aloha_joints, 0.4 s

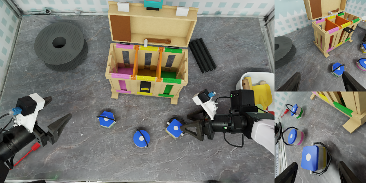R joints 0 91 38 -28 -56 -32, 249 -168 55, 10 83 -55, 63 -48 -61, 73. L joints 10 38 32 -28 42 25, 246 233 205, 73 -55 -41, -61 -79 -1, 72. Camera 122 1 729, 33 2 -94, 3 -100 -1
[0.177, 0.664, 0.561, -0.484, 0.737, 0.441, 0.82, -0.002, 1.596, 0.664, -0.488, -0.980, -0.563, 0.83]

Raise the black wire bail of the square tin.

[0.177, 0.664, 0.561, -0.484, 0.737, 0.441, 0.81, 0.088, 1.619, 0.620, -0.283, -0.948, -0.400, 0.84]
